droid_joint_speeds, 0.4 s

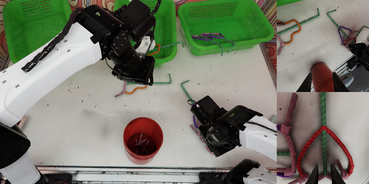R joints 33 67 30 -55 12 98, 137 -259 17, 9 -19 -98, -91 -42 0, 21. L joints -44 107 107 -71 16 -24, 269 -21 202, 3 -41 -91, -39 -84 37, 34. Camera -16 15 690, 45 -3 -89, -1 -100 3

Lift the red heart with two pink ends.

[0.00, -0.01, -0.01, 0.00, 0.00, -0.01, 0.94, 0.00, 0.00, 0.00, 0.00, 0.00, 0.00, 0.62]
